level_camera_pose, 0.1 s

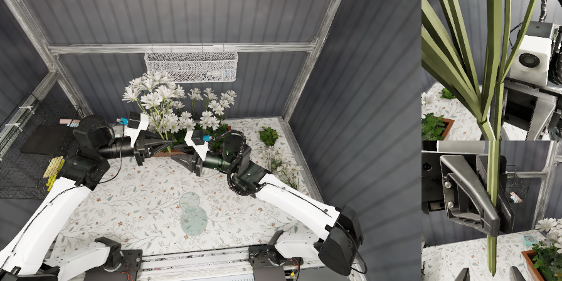R -97 499 352, -98 -1 21, 21 -3 98, 30. L -119 454 358, 97 7 23, 23 -1 -97, 5. Camera 880, 1 78 63, 100 -2 0
R476625338402499521521497598030 L470613340597507523523499403005

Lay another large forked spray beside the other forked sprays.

R473624339402498522522496597030 L470613340597507523523499403003
